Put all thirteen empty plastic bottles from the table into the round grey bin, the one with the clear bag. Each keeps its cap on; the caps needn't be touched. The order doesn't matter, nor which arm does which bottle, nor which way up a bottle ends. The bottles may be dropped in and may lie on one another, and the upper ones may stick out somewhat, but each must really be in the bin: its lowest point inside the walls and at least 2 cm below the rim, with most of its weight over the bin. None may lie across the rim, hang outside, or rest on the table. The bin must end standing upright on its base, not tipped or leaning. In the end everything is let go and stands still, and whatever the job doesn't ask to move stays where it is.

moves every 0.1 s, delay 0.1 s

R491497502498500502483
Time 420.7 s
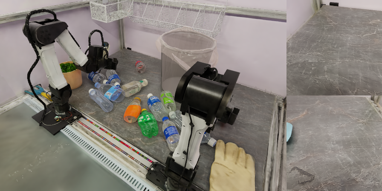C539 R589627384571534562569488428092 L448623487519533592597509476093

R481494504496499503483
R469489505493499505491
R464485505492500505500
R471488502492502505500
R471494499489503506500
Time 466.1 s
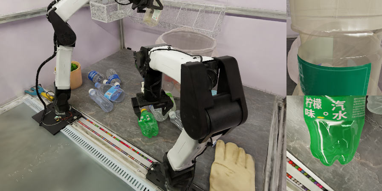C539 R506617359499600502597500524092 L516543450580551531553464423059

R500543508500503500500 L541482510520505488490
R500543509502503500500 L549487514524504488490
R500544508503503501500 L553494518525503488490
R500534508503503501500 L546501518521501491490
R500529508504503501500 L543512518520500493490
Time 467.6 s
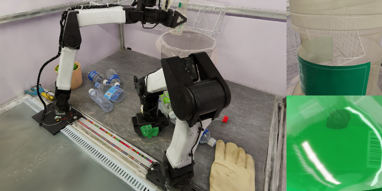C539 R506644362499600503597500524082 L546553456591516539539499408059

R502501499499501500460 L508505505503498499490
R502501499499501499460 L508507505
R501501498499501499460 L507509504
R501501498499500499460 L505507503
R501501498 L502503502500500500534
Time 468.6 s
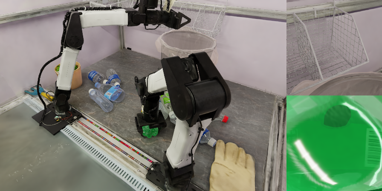C539 R506644362499600502598501522070 L548553458591512541541502409091

R501492498 L487499496
R501483499 L475494491500501502500
R501474498 L461493494503502505500
R500465500 L451482499507504506500
R498461505503500501490 L448479502509506507500
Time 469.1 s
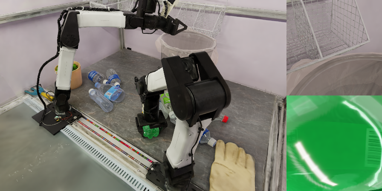C539 R507643360501600498598500522070 L543559456590519540540504408091

R498454509506500502490 L448491504509507512500
R499451509506500502490 L451506501509508517500
R500455509506500501490 L461514495507508518500
R501454511508499501490 L461519493507509520500
R503453512509499500490 L458519492507509521500
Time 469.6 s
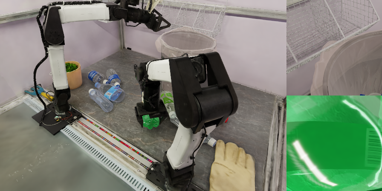C539 R506629362500600501598500522070 L526558460588527538534519408091

R503457512510499500490 L461516493506508518500
R504455516512499500490 L458515493506508518500
R506453517512498500490 L456517492506509520500
R505457516512498500490 L461517491504509518500
R506454519514498500490 L459519491504509519500
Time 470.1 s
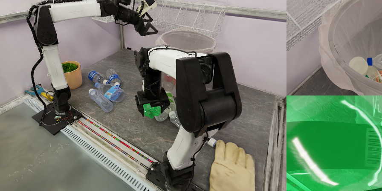C539 R508617366502600508598496522070 L512564460583543536522534409091

R507453519514498500490 L457521490504510520500
R506457518514499500490 L461520490503509518500
R506455520515499500490 L458520489502510519500
R507454520516498499490 L456522488502511520500
R507456520515499500490 L460519488501510518500
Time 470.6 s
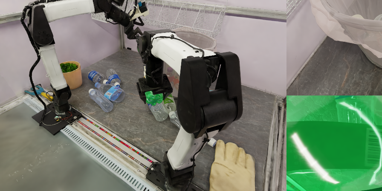C539 R509605371503598518597493522070 L499571461575558533506543410091

R507454523517499499490 L457519488500510519500
R508454523517499499490 L455520486500511520500
R507458521515499499490 L460516487499510517500
R508456524516499499490 L458515486499510518500
R508456526516500499490 L456515486499511519500
